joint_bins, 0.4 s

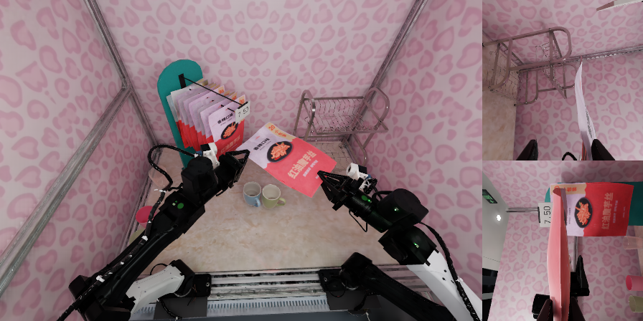R joints 34 30 46 -10 -11 91, 192 -145 408, 71 69 11, 8 7 -99, 11. L joints -39 57 61 -7 3 -79, 274 71 405, 74 -67 -7, -7 -18 98, 43. Camera -145 95 870, 66 -2 -75, -3 -100 0

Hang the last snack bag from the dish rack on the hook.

131 128 128 128 133 128 13 127 139 132 135 127 117 119
